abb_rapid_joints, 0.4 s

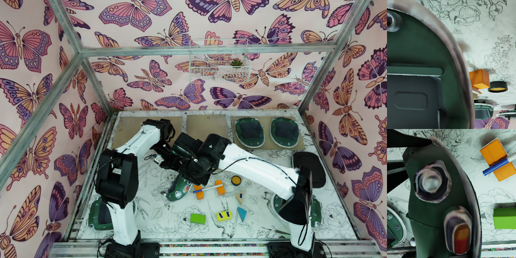R joints 61 114 116 -74 -2 83, 210 87 199, 10 28 -95, -36 -88 -30, 24. L joints -16 111 87 -76 37 -78, 288 118 122, -28 -54 -79, 90 -43 -3, 20. Camera -116 61 883, 63 1 -77, -1 -100 -2
T_ROB_R: MoveAbsJ [61.4,114.2,115.7,-74.1,-2.0,83.3], vmax, fine, tool0;
T_ROB_R: g_MoveTo 24.1;
T_ROB_L: MoveAbsJ [-16.1,110.9,87.0,-75.6,36.5,-77.6], vmax, fine, tool0;
T_ROB_L: g_MoveTo 20.4;

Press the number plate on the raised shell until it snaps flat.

T_ROB_R: MoveAbsJ [61.3,112.4,118.7,-78.8,-1.5,82.9], vmax, fine, tool0;
T_ROB_R: g_MoveTo 24.5;
T_ROB_L: MoveAbsJ [-16.1,110.8,86.7,-75.1,35.6,-77.0], vmax, fine, tool0;
T_ROB_L: g_MoveTo 0.0;
